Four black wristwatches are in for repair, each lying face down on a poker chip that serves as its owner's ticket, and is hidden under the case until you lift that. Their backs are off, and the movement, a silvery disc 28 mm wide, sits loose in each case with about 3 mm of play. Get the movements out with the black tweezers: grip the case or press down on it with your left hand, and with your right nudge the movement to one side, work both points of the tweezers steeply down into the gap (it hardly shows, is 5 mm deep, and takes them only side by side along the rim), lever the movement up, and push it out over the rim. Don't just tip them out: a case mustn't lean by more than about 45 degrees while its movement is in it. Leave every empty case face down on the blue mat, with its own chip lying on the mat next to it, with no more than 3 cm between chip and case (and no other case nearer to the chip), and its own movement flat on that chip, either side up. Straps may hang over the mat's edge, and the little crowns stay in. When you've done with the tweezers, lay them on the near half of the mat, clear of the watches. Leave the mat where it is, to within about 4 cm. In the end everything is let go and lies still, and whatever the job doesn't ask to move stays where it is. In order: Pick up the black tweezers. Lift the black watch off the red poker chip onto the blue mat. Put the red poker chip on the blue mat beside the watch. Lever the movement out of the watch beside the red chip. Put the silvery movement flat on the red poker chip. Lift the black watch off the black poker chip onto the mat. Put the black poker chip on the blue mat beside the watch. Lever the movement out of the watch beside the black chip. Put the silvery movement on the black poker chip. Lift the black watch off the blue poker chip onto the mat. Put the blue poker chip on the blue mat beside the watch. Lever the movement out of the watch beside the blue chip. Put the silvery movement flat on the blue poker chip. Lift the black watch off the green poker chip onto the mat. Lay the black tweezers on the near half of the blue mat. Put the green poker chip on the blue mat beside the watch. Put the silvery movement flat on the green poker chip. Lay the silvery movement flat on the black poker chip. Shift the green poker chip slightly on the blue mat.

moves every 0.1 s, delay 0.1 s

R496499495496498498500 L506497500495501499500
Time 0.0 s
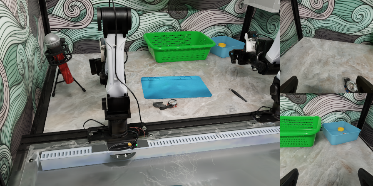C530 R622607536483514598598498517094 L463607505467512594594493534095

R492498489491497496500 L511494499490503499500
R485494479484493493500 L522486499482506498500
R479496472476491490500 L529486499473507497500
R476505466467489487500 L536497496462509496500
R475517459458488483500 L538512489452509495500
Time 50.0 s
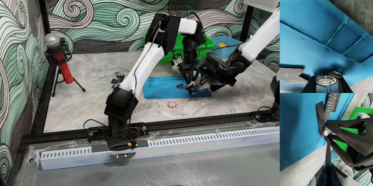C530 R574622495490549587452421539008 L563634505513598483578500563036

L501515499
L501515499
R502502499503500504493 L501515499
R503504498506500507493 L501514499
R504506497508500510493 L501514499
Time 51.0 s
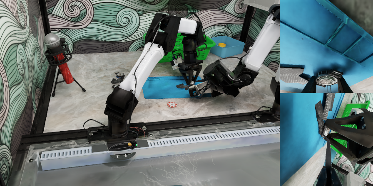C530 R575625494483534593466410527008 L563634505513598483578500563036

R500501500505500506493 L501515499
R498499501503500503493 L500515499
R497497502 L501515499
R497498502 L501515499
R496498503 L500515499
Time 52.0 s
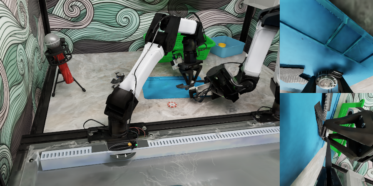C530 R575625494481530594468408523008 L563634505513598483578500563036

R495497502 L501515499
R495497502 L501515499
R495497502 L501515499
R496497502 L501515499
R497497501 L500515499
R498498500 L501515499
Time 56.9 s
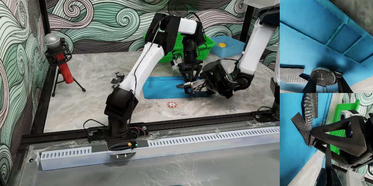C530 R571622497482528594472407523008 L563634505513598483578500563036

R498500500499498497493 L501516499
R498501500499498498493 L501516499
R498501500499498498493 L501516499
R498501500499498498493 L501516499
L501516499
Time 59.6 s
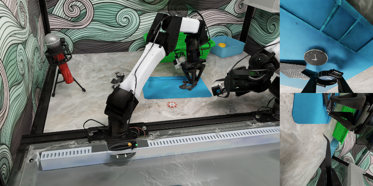C530 R593614479484539591464412531008 L567632502513598483577500564036

R501497501503500499493 L506502494499481501500
L505498497500474500500
L506495499501473500500
L506495499501473500500
L506495500501481500500
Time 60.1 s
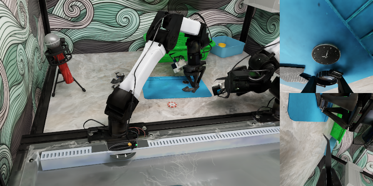C530 R593613479484536592463411529008 L567634500516598485558503582036

L506495500501489500500
L506495500502495500500
L505495500502498499500
L505495500
L505495500
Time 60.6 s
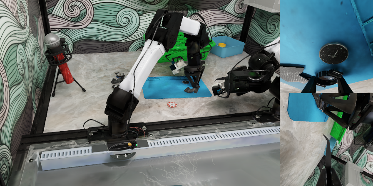C530 R593613479484536592463411529008 L567634500517598487549504587036

L505495500
L505495500
L502495500
L499496501
L498496501
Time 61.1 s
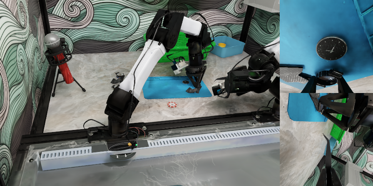C530 R593613479484536592463411529008 L569633500518598488550502587036

L498497501
L498499501
L498500500
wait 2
L499504499
L498508499
L498508499
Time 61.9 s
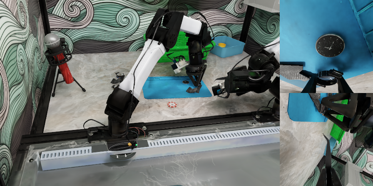C530 R593613479484536592463411528008 L569633500518598488550501587036

L499506499
L501503501
L501503501
L501502502501500500514
L501503502501500500512
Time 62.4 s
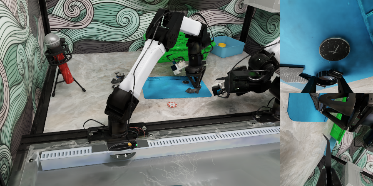C530 R593613479484536592463411528008 L568634500517598488550502587040

L501502501500500500507
L500502501
L500502500
L500502500
L500496499
L500491499
L500485499
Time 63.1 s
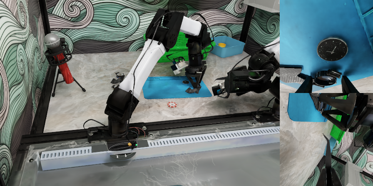C530 R593613479484536592463411528008 L569634500517598488550501587048

L500481499
L493477492501506502500
L487474483502511503500
L471478466505521505508
L460483451507528507508
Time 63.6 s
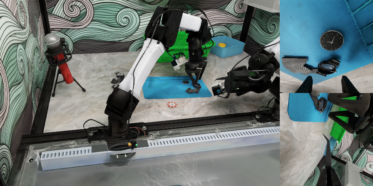C530 R593613479484536592463412529008 L565627497515598489556501583051

L454493441509535508505
L456499444512538506500
L457504448513540505500
L457506451514539505500
L465504461513535504500
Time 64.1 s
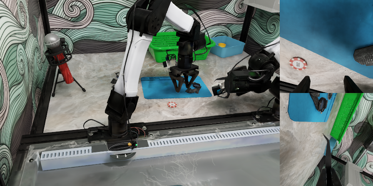C530 R593613479484536592463412529008 L543625469500600493586503552055

L471503469512531503500
L485502487509521502500
L494503498506512501500
L501503505504506501500
L501503504503504501500
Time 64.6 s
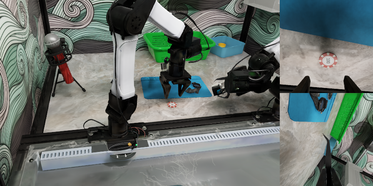C530 R593613479484536592463412529008 L536625461499600503596500529055

L499503501501503501500
L499503500
L499503500
L499502500
hold
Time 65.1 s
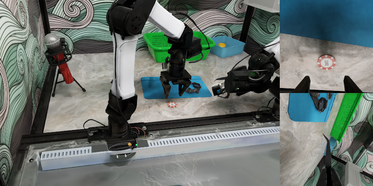C530 R593613479484536592463412529008 L536626461498600504596500527055

hold
hold
hold
L500508500
L500515499
L499523499
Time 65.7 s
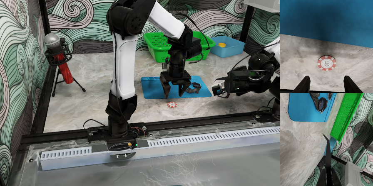C530 R593613479484536592463412529008 L536627461498600504596501527055

L500528500
L502524502
L504520504
L505511505
L504506505
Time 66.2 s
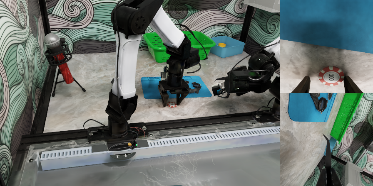C530 R593613479484536592463412529008 L535636460497600503596502527055

L502503503
L502503503
L502503503
L502503503
L502503503
L502503503
L502503503501499500495
L502503503501499500495
L502503502501499500492
L501503501500499500492
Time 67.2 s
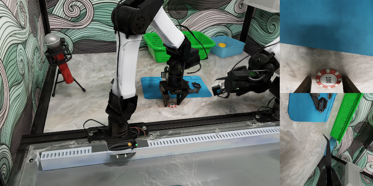C530 R593613479484536592463412529008 L536636461498600504597501526049

L499503500500499501492
L498503499499499501492
L498503499499499501492
L498503498499499501492
L498503498499499501492
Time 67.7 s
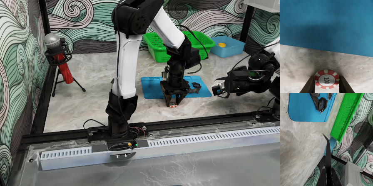C530 R593613479484536592463412529008 L536636461498600505597500526038

L498503498499499501495
L498503498499499501506
L498503498
L498503498
L498503498
L498503498
L498503498
L498503498
L498503498
L498503498
L498498498
L498494498
L498489499
L499484499
L500475500
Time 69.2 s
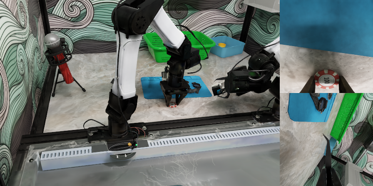C530 R593613479484536592463412529008 L535636461497600504597501526038

L502466503
L513461518500501499500
L521460531500503499500
L532471546500506499500
L533486552498508501500
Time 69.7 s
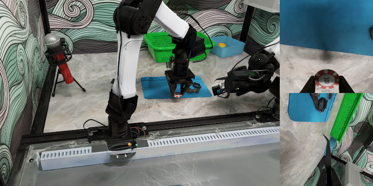C530 R593613479484536592463412529008 L544625471500600507597498524038

L533495554497510503500
L534495555497511502500
L536492556498511501500
L535491555498511501500
L533492553499511500500
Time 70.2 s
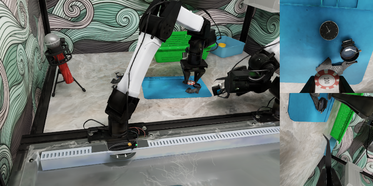C530 R593613479484536592463412529008 L562626497500600508599499514038

L530494550500511499500
L518505533500510499500
L507515519499509500500
L496513501496507502500
L497505500497504500500
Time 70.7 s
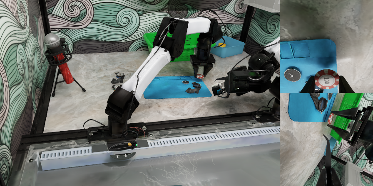C530 R593613479484536592463412529008 L572631512502599510600498503038

L499496501
L500491502
L500491502
L500491502
L500492502
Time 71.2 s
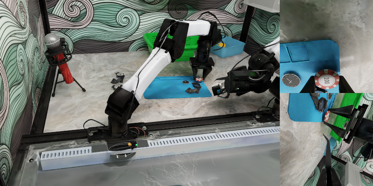C530 R593613479484536592463412529008 L572632512502600509600498501038

L500493501
L500496499
L501498498
hold
hold
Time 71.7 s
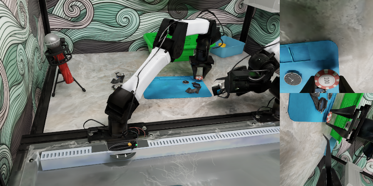C530 R593613479484536592463412529008 L572631512503600508600497501038

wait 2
L499504498499500501500
L498510497498500503500
L498514497498500503500
L498518498498500503500
L499518500498500503500
L498518499498500503500
L499517499498500503500
L499512500
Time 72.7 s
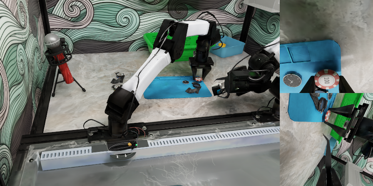C530 R593613479484536592463412529008 L571632511502600507600498501038

L499511500499500502514
L499510500499500502510
L499509500499500502505
L499505501
L499501501
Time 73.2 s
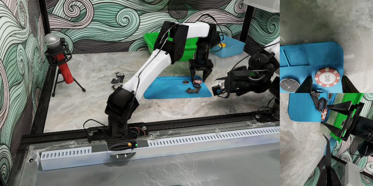C530 R593613479484536592463412529008 L571635511501600505600499501048

hold
hold
L499494500501500500500
L499489500502500499500
L500484500
